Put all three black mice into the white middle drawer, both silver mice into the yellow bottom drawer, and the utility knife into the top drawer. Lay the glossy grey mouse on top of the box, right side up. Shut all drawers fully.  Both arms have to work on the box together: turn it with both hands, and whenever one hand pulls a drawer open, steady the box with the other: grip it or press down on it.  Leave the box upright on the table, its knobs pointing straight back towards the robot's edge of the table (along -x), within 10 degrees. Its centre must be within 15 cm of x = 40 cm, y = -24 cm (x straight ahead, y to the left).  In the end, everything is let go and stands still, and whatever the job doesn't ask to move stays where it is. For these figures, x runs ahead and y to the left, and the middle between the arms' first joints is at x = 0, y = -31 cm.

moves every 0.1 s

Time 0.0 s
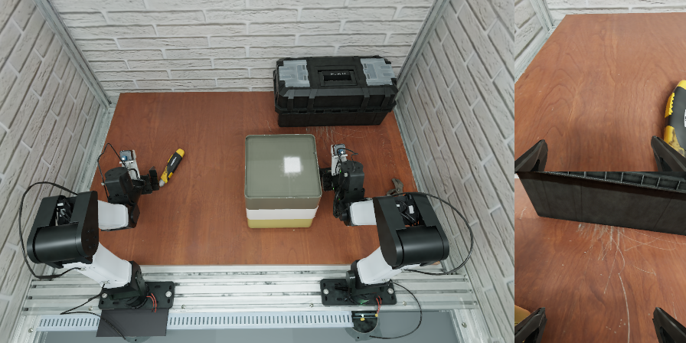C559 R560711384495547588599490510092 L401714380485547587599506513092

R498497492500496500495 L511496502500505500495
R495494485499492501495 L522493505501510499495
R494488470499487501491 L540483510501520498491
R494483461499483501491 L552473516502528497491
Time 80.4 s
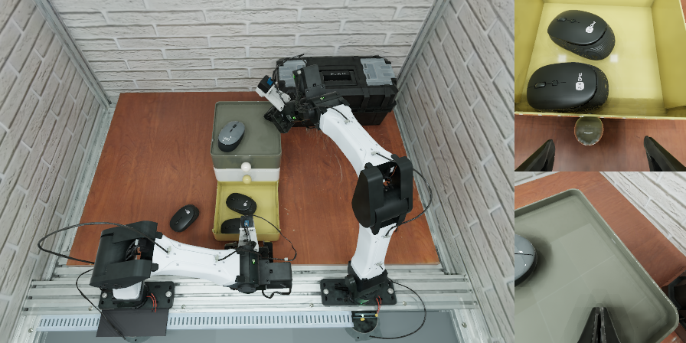C559 R505672401437566541553497585000 L494711317500575566600496505079

R494512492495498500500 L492446518497477498500
R494512492495497500500 L488456529493471499500
R494512492495497500500 L483468537490468502500
R494512492495497500500 L481485541488468504500
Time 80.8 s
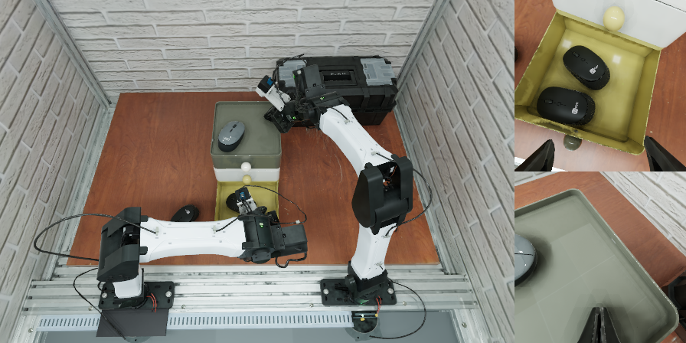C559 R505672401437566541553497585000 L497695329490580559593486534080

R494512492495498500500 L483496541487469504500
R494512492495498500500 L484507539486470503500
R494512492495498500500 L486513537486470502500
R494511492495497500500 L486520526487474502500
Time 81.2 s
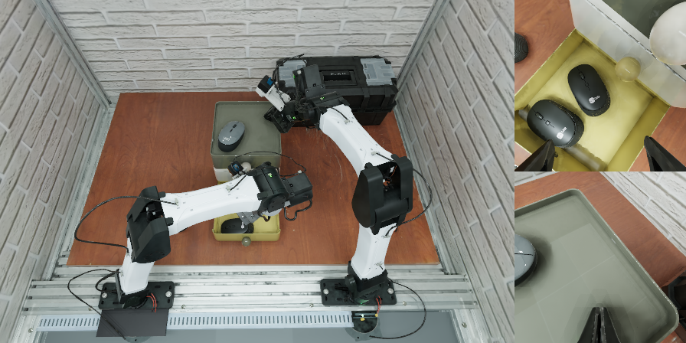C559 R505672401437566541553497585000 L495695345476587543576489564080

R494512492495497500500 L486524516488477502500
R494512492495497500500 L487519502491486503500
R494512492495498500500 L491511496494493503500
R494511492495498500500 L494505494497497504500
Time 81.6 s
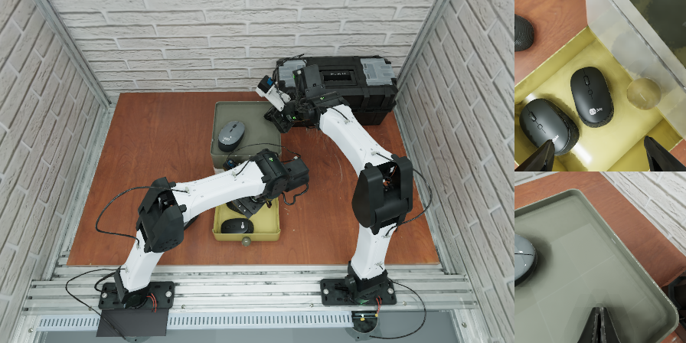C559 R505672401437566541553497585000 L493699348472590532565493575080

R494512492495498500500 L494504496498499504500
R494512492495497500500 L494503497499499505500
R494511492495497500500 L495503497499500505500
R494511492495497500500 L495503498499500504500
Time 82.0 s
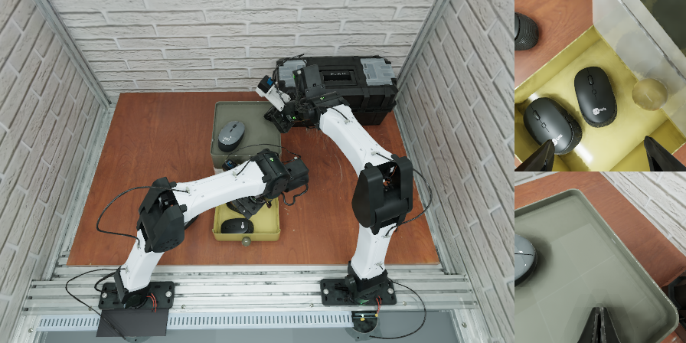C559 R505672401437566541553497585000 L492699347470590531564495576080

R494511492495498500500 L497503499500500503500
R494512492494498500500 L498501500
R494512492495498500500
R494511492495497500500
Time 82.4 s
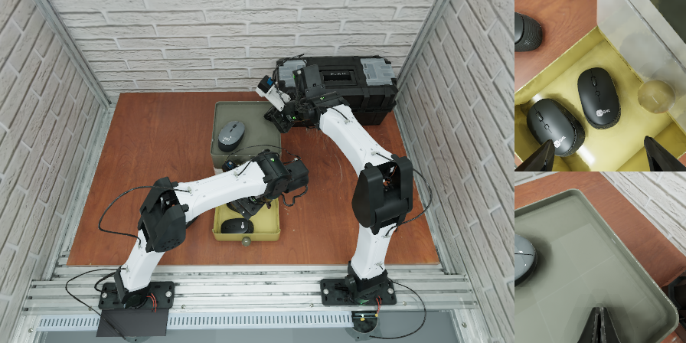C559 R505672401437566541553497585000 L492700347469590530564497577080

R494511492495497500500
R494512492495497500500
R494512492495498500500
R494511492495498500500
R494512492495498500500
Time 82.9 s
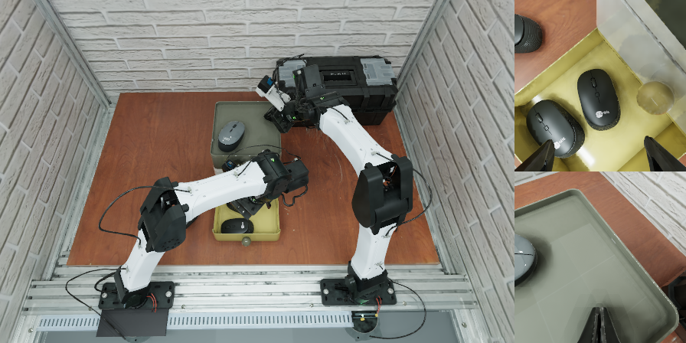C559 R505672401437566541553497585000 L492700347468590530564497577080

R494511492495497500500
R494512492495497500500
R494512492495497500500 L498507507
R494512492495498500500 L496514514502499499500
R494512492495498500500 L495523514
R494512492495498500500 L493529514
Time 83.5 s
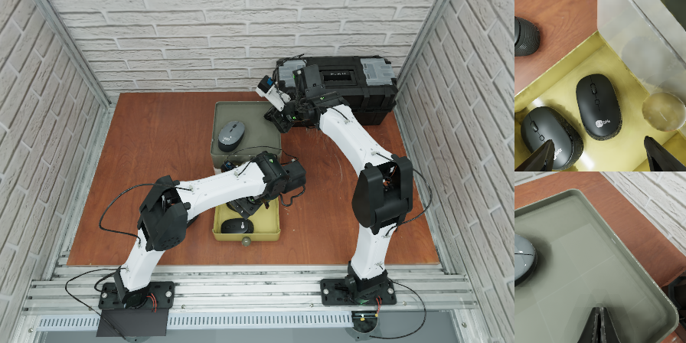C559 R505672401437566541553497585000 L489704349466589530563497577080

R494512492495497500500 L495529511
R494512492495497500500 L497528509502501497500
R494512492495497500500 L500524509503501496500
R494511492495498500500 L502520509503501496500
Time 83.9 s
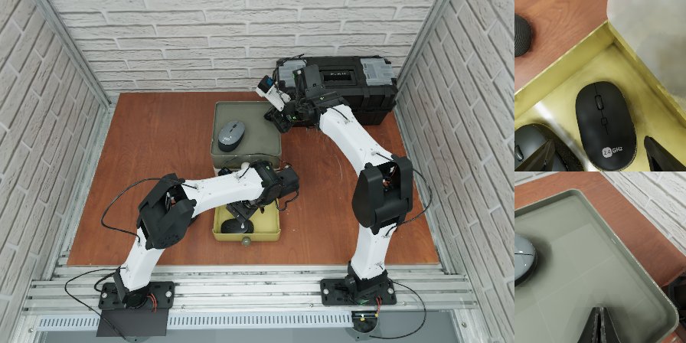C559 R505672401437566541553497585000 L486714350465589530563499578080

R494512492495498500500 L504516509503501495500
R494512492495498500500 L504516508502501496500
R494512492495497500500 L503515507501501497500
R494512492495497500500 L502514507
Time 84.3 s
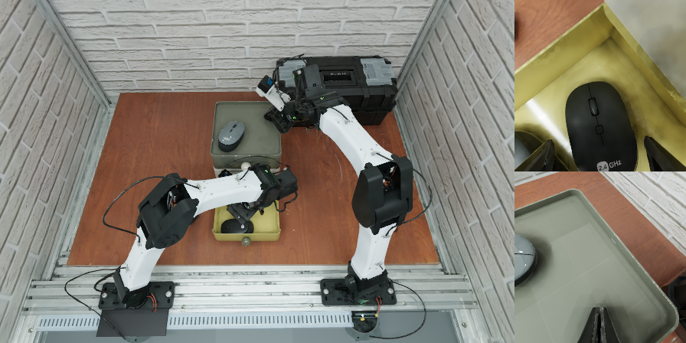C559 R505672401437566541553497585000 L487717351467589532563496577080

R494512492495497500500 L501511505
R494512492495498500500 L500507504
R494512492495498500500 L501504504
R494512492495498500500 L501503503
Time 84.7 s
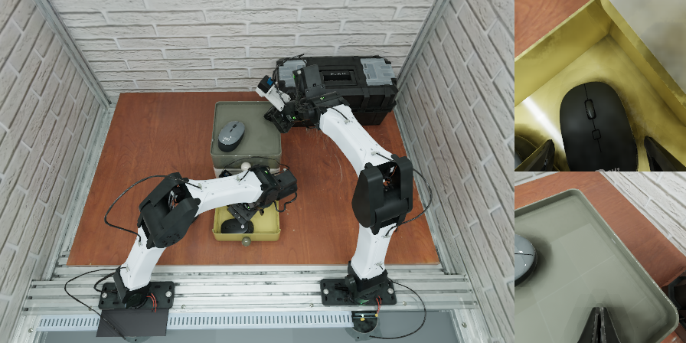C559 R505672401437566541553497585000 L487719352468589532563495577080

R494511492495497500500 L500503503
R494512492495497500500 L500503503
R494512492495497500500 L500503502
R494512492495498500500 L499503501
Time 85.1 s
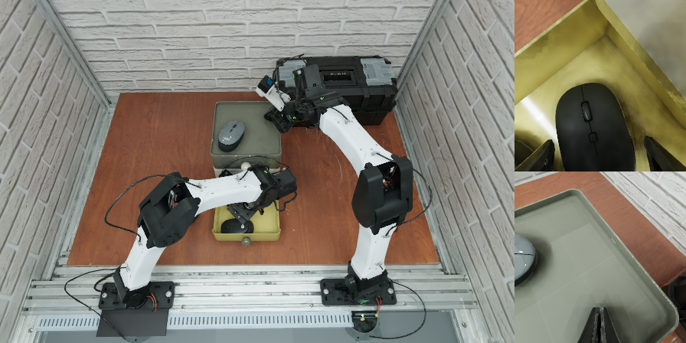C559 R505672401437566541553497585000 L487720352469589532564495577080

R494512492495498500500
R494512492495498500500
R494511492495497500500
R494511492495497500500
R494512492495497500500
R494511492495498500500 L500500500500500500495
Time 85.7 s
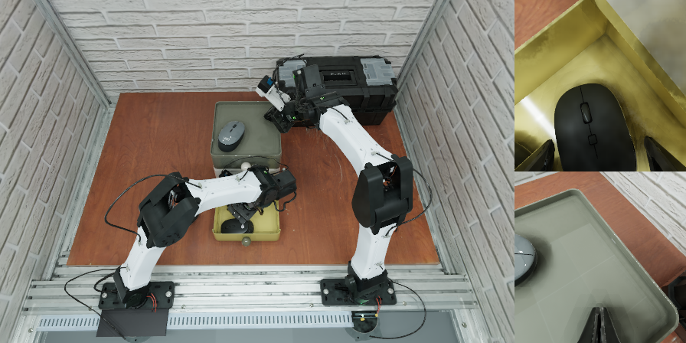C559 R505672401437566541553497585000 L487720352469589532564495577079

R494511492495498500500 L500499500500500500495
R494511492495498500500 L500499500500500500491
R494512492495497500500 L500500500500500500491
R494512492495497500500 L500499499500500500491
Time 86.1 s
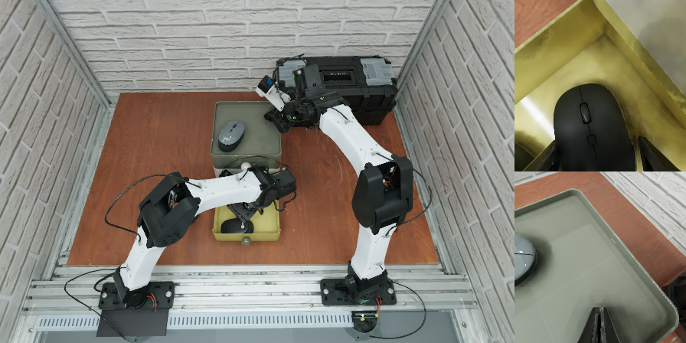C559 R505672401437566541553497585000 L487720353469589532564495576068

R494511492495497500500 L500499499500499500491
R494512492495498500500 L500499499500499500491
R494511492495498500500 L500499499500500500491
R494512492495498500500 L499499499500500500491
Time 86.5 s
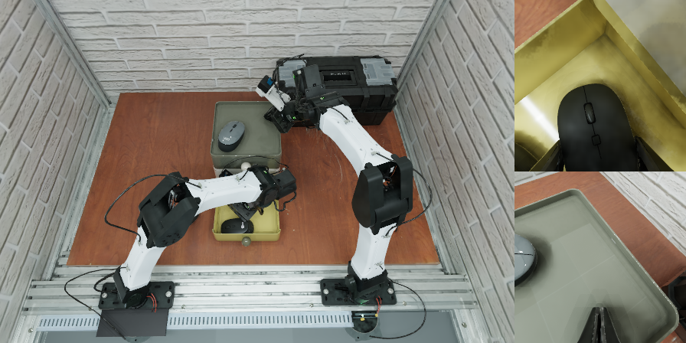C559 R505672401437566541553497585000 L487720353469589532564495577062

R494512492495497500500 L500499499500500500495
R494512492495497500500 L500499499500500500495
R494512492495497500500 L501487499500500500495
R494512492495498500500 L501476498500500500506
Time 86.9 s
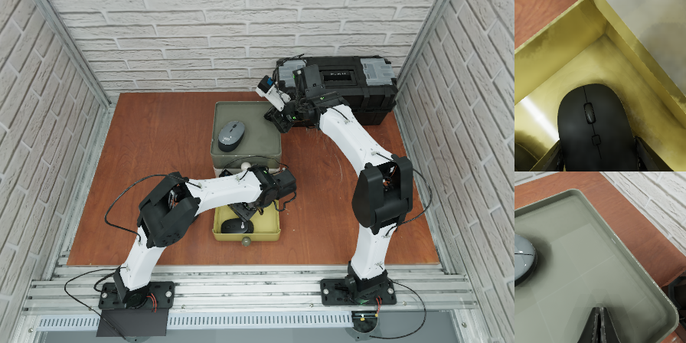C559 R505672401437566541553497585000 L487720352468589532564495577062

R494512492495498500500 L507454496
R494511492495498500500 L514435495
R494512492495497500500 L505429492501508499500
R494512492495497500500 L489434485500516501500
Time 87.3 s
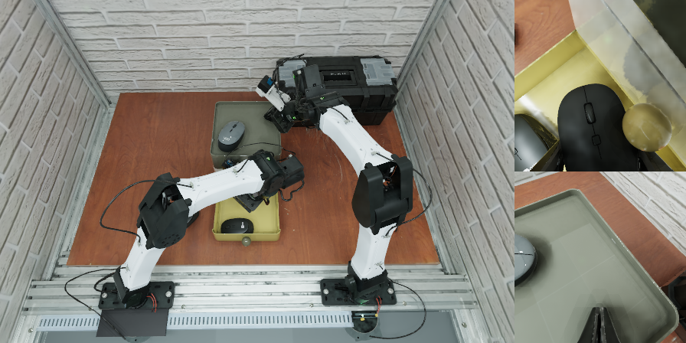C559 R505672401437566541553497585000 L491705353472590534565492575062

R494512492495497500500 L460446479499524504500
R494512492495498500500 L446445482500530502500
R494512492495498500500 L439450492502533500500
R494512492495498500500 L440456505503534497500
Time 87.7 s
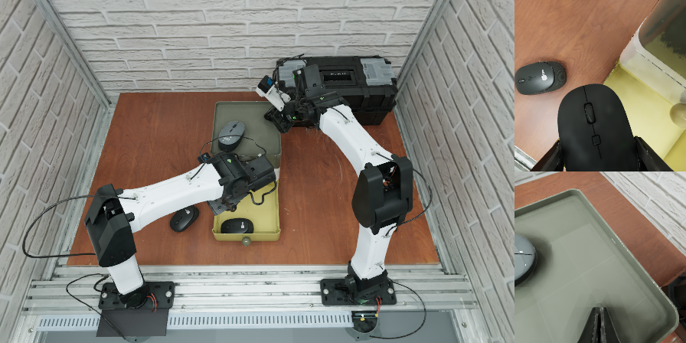C559 R505672401437566541553497585000 L471691345476590537582498557062

R494512492495497500500 L444472519504536497500
R494512492495497500500 L448485527503539497500
R494512492495497500500 L460502539503542497500
R494511492495498500500 L471511549504544496500
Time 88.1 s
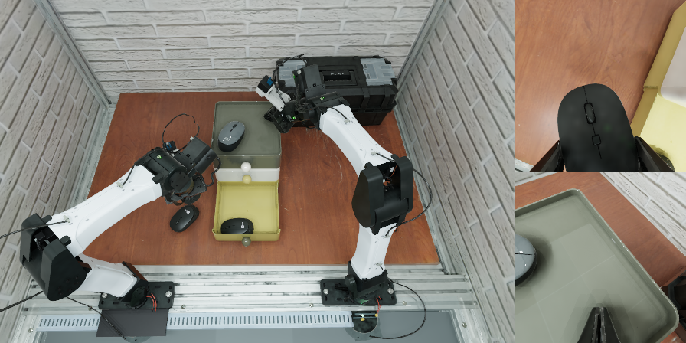C559 R505672401437566541553497585000 L446689351486591538594500534062

R494512492495498500500 L489523558505547495500
R494512492495498500500 L502528564507549493500
R494511492495497500500 L515530561509546493500
R494511492495497500500 L521533555510541493500
